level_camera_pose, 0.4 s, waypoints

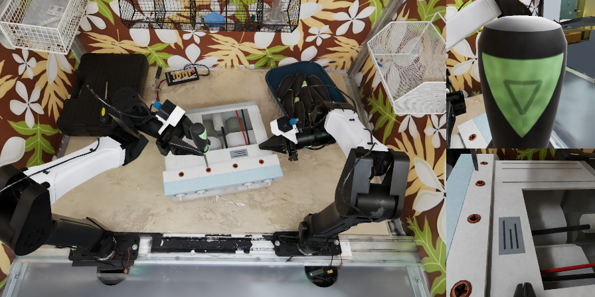R 126 653 361, -93 37 -4, -5 -2 100, 0. L -42 521 287, 89 0 -46, -45 2 -89, 29. Camera 834, 1 88 48, 100 -1 0
R532663340407537496495498600000 L490630322589500454455502411029

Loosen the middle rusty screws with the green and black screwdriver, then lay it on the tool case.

R533668339410543493493500600000 L490637322589500455455498411000
